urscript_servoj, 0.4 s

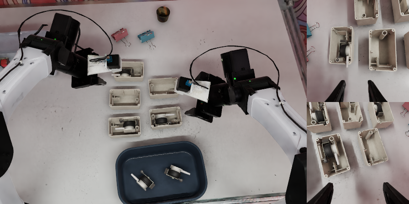R joints 13 96 61 -33 -29 -63, 340 -141 92, 23 55 -80, 97 -18 15, 78. L joints -15 113 88 -47 26 71, 406 118 95, 15 -51 -85, -99 -4 -15, 34. Camera 10 -15 878, 38 -2 -93, 1 -100 2
servoj([0.2305, 1.6684, 1.0683, -0.5733, -0.5122, -1.1030]) # right
rq_move(43) # right
servoj([-0.2605, 1.9772, 1.5273, -0.8142, 0.4580, 1.2466]) # left
rq_move(162) # left

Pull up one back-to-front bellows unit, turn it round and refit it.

servoj([0.4063, 1.8049, 1.2145, -0.7653, -0.6295, -1.1996]) # right
rq_move(42) # right
servoj([-0.3335, 2.3348, 2.0835, -1.3967, 0.6507, 1.6937]) # left
rq_move(165) # left
